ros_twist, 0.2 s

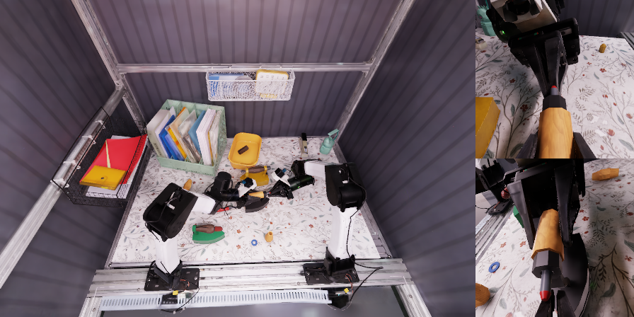R 313 -107 86, -23 92 -33, 95 13 -29, 1. L 301 -39 97, 11 -95 -30, -99 -13 2, 28. Camera -118 57 883, 63 -2 -78, -4 -100 0

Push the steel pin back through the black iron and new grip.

right_twist: {linear: {x: -0.001, y: 0.001, z: 0.000}, angular: {x: 0.00, y: -0.02, z: 0.00}}
right_gripper: {position: 0.002}
left_twist: {linear: {x: -0.001, y: 0.001, z: 0.003}, angular: {x: 0.00, y: 0.00, z: 0.00}}
left_gripper: {position: 0.017}
